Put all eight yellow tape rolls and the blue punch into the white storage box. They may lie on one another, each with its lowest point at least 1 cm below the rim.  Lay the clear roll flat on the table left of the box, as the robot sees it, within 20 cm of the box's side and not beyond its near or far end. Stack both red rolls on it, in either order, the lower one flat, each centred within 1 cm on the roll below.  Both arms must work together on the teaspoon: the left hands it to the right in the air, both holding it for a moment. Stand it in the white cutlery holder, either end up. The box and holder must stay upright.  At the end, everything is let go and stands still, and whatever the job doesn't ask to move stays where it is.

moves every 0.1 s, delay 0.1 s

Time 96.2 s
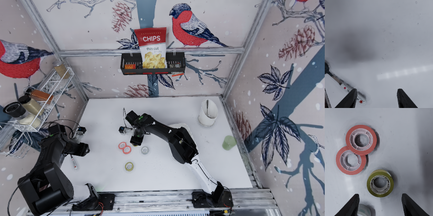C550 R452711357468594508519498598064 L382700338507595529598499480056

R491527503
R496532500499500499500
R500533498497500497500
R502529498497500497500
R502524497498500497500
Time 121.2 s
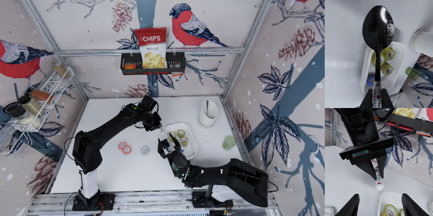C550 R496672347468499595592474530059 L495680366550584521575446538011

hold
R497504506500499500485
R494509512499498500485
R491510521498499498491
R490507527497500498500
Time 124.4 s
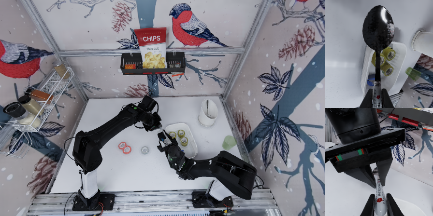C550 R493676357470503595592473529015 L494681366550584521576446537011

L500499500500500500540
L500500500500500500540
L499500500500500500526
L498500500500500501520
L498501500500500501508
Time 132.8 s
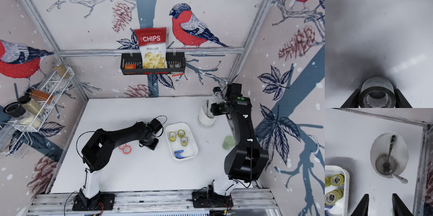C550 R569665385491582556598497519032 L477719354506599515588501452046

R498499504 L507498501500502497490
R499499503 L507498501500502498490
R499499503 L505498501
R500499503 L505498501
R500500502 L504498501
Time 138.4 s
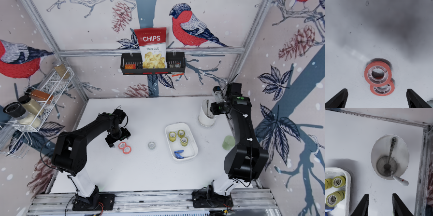C550 R568664386490582557598499518032 L431710354500600501581499559082

L501529505501500500500
L501525505
L501522503499500500500
L501517502
L501513503
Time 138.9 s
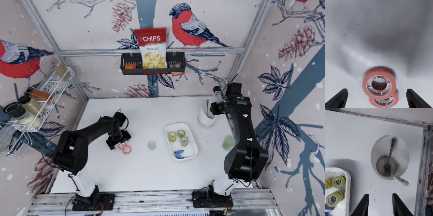C550 R568664386490582557598499518032 L431716354500600501580499560082

L501511503
L501510502
L501510502
L501510501
L501509501
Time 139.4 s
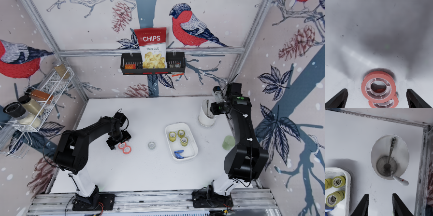C550 R568664386490582557598499518032 L431717354500600501580499560082

L500505501
L500502501
hold
hold
hold
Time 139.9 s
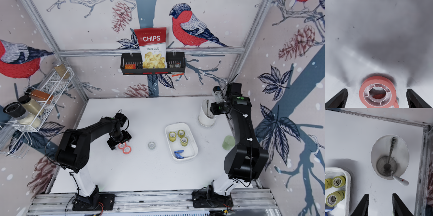C550 R568664386490582557598499518032 L431718355500600501580499560082

hold
L500500499500501500460
L500500499500501500460
L500500499500500500473
L501500499500500500487
L501500500500500500487
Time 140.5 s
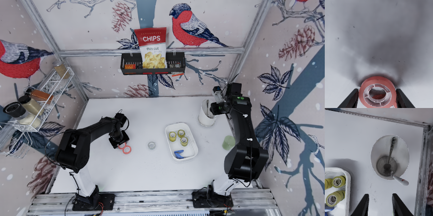C550 R568664386490582557598499518032 L431718355500600501580499560051

L500500500500500500487
L498492497499499502490
L495484495498498504490
L501473494504497509490
L508462494511496514490
L521468493516498514490
L529479491517499511490
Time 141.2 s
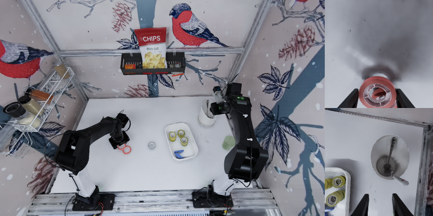C550 R568664386490582557598499518032 L434713352491599506580504560051

L519499490511499507490
L509512493505498504490
L502510500504498502490
L499506503503498502490
L499503504503499502490
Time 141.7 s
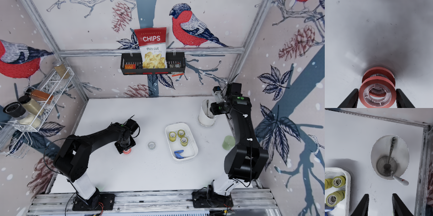C550 R568664386490582557598499518032 L440715347486599511581505559051

L499501503
L499500503
L499499503
L499499503
L499499503
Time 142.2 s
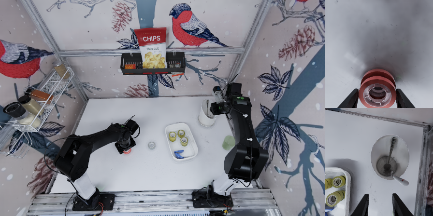C550 R568664386490582557598499518032 L440716347486598511581504559051

L499499502
L499499502
hold
hold
hold
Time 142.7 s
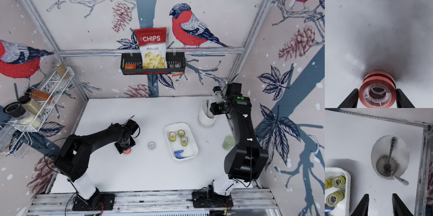C550 R568664386490582557598499518032 L439716348484598513580505560051

hold
L502499500500500499533
L501499500500500499533
L503504502502500497523
L505509505504500494500
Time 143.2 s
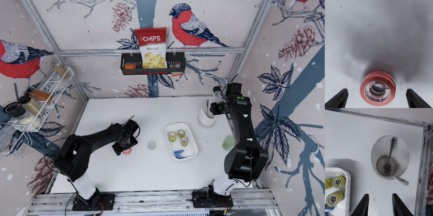C550 R568664386490582557598499518032 L439716348485598513580504560083

L503511501503500495500
L500510497501500496500
L502505498500500497500
L502501499500500497500
L503499500500500497500
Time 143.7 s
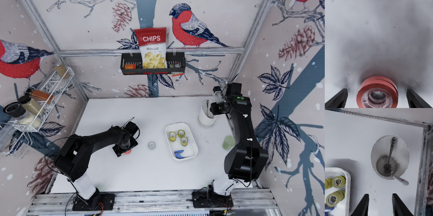C550 R568664386490582557598499518032 L439720348486598515580502560083

L502499499500500497500
L502500499500500497500
L502500498
L502499498
L502498499
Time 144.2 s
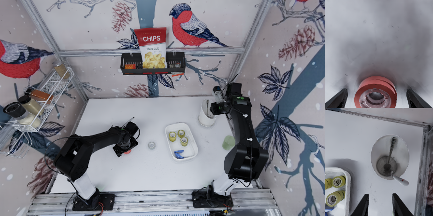C550 R568664386490582557598499518032 L439720348487598516580501560083

L501498499
L500498499
L500498499
L499498500
L499498501
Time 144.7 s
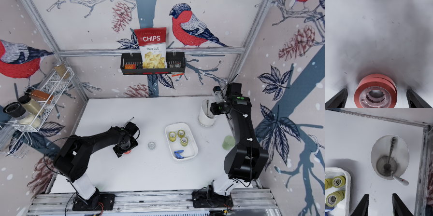C550 R568664386490582557598499518032 L440720347489598515580500560083

hold
hold
hold
L499500501500500500460
L499500501500500500460
L499500501500500500475
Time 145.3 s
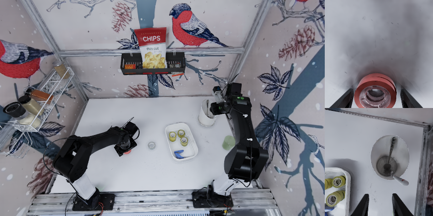C550 R568664386490582557598499518032 L440720348489598515580500560059

L500500501500501500487
L500500500500501500487
L500500500500500500487
L502492497498501501490
L503485494497501502490
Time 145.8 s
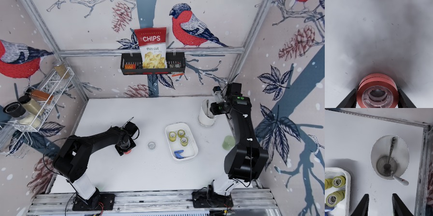C550 R568664386490582557598499518032 L440720348489598515580500560053

L525476498497514502490
L546470505499525501490
L563473509500537500490
L565484507498543501490
L557498503496540503490
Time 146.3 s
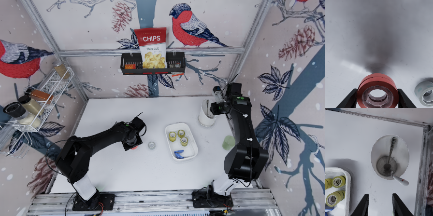C550 R568664386490582557598499518032 L454709351495598521592497538053

L552503502495537504490
L548505503497529503490
L546505505498524502490
L537512503498515501490
L530517502498508501490
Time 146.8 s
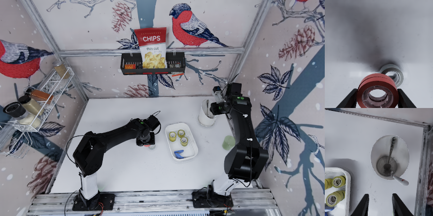C550 R568664386490582557598499518032 L475708354502598521600498498053

L517519499498503501490
L511518498498502501490
L508512499
L507510499
L506510499
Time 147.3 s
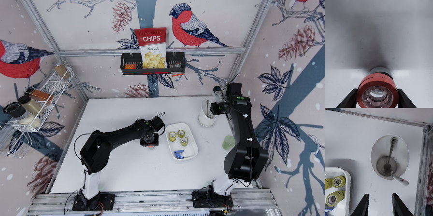C550 R568664386490582557598499518032 L478711354502598520600499496053

L506510498
L506510498
L506510498
L505509498
L505504499
L503500501
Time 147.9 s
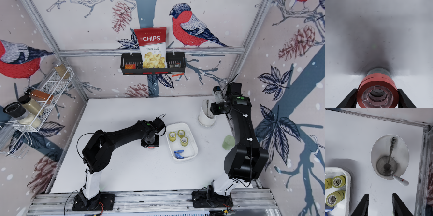C550 R568664386490582557598499518032 L478714354501598518600500495053

L502498502
L501498502
L501498502
L501499501
hold
hold
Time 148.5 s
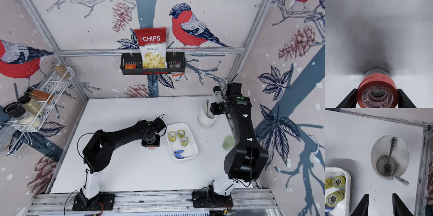C550 R568664386490582557598499518032 L479714354502598519600500494053

hold
L499500500500500500522
L500500500500500500522
L500500500500500500516
hold
hold
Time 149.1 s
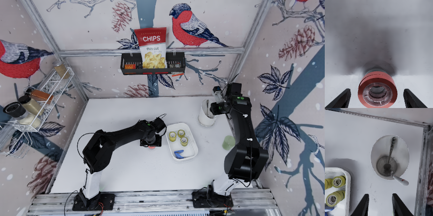C550 R568664386490582557598499518032 L479714354502598519600499494074

hold
L497494497499500502500
L494487495498500503500
L488473489498500503500
L483462482
L478460477499500501500
L478457476501500499500
L480468479
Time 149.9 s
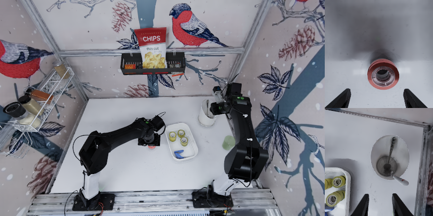C550 R568664386490582557598499518032 L476703351502598519600499494074

L482483481500500501500
L486495485
L489499488
L491497491
L492495493
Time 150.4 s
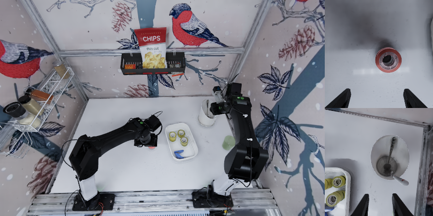C550 R568664386490582557598499518032 L474700347502598519600499494074

L492495493
L494495495
L496496497
L498499499
L498501499
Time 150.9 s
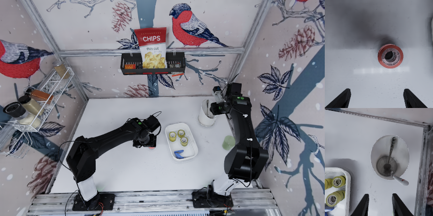C550 R568664386490582557598499518032 L472698346502598519600499494074

L498501500
hold
hold
hold
hold
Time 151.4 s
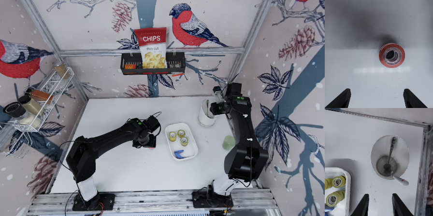C550 R568664386490582557598499518032 L472699345501598518600500494074

hold
hold
hold
hold
hold
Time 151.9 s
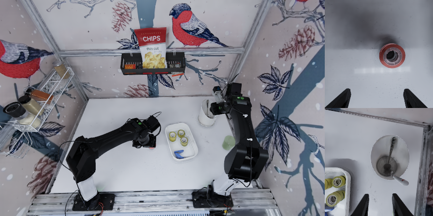C550 R568664386490582557598499518032 L472699346501598519600500494074

hold
hold
hold
hold
hold
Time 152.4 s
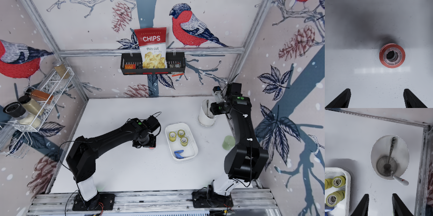C550 R568664386490582557598499518032 L472699346501598519600500494074

done
